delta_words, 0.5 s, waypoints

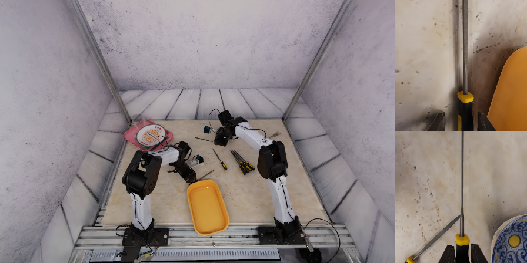R 103 795 608, -34 91 23, 31 -12 94, 14. L -37 867 399, 46 86 -22, 49 -45 -74, 30. Camera 888, -1 75 66, 100 1 0

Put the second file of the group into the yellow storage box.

R down 8 near 1 tipnear 1 close 14 L left 3 down 4 near 3 tipleft 1 close 30
